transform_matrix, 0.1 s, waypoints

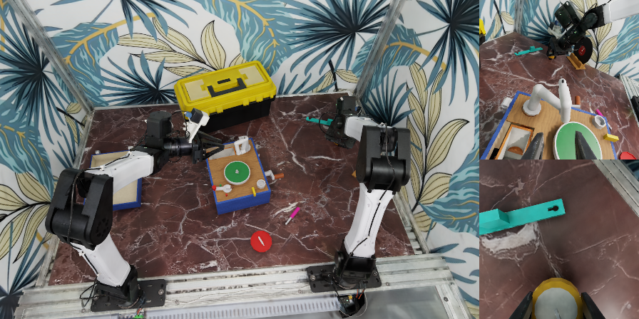R 478 -423 30, 41 -27 -87, -59 -81 -3, 43. L 373 28 190, 16 -95 -26, -90 -25 35, 31. Camera -139 -7 882, 55 -3 -84, -8 -100 -1
right matrix: 0.694 -0.592 0.410 0.478 -0.526 -0.805 -0.274 -0.423 0.492 -0.025 -0.870 0.030; gripper: 0.043
left matrix: 0.401 -0.902 0.162 0.373 -0.173 -0.248 -0.953 0.028 0.900 0.354 -0.256 0.190; gripper: 0.031

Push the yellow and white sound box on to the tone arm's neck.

right matrix: 0.626 -0.550 0.554 0.499 -0.641 -0.767 -0.037 -0.364 0.445 -0.331 -0.832 0.067; gripper: 0.000
left matrix: 0.408 -0.899 0.161 0.373 -0.177 -0.250 -0.952 0.028 0.896 0.360 -0.261 0.190
